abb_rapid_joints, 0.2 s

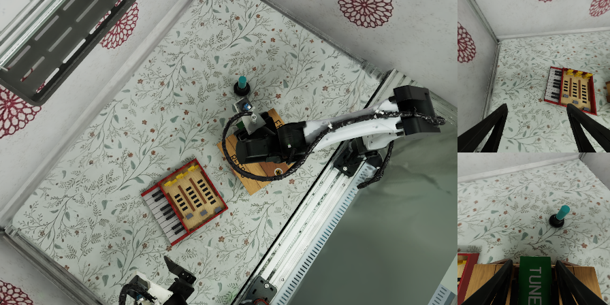R joints 45 95 64 -39 38 58, 325 -122 127, 66 -24 -71, -33 -94 0, 63. L joints 14 50 49 -41 14 13, 270 330 227, 76 -7 -64, -10 -100 -1, 89. Camera 219 106 985, 11 -15 -98, -81 -59 0
T_ROB_R: MoveAbsJ [45.1,95.0,64.2,-39.3,38.2,57.6], vmax, fine, tool0;
T_ROB_R: g_MoveTo 62.9;
T_ROB_L: MoveAbsJ [14.3,49.8,48.6,-40.9,14.5,13.0], vmax, fine, tool0;
T_ROB_L: g_MoveTo 89.0;

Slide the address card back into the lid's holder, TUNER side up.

T_ROB_R: MoveAbsJ [44.1,94.1,69.0,-44.3,38.1,57.0], vmax, fine, tool0;
T_ROB_R: g_MoveTo 63.5;
T_ROB_L: g_MoveTo 89.4;
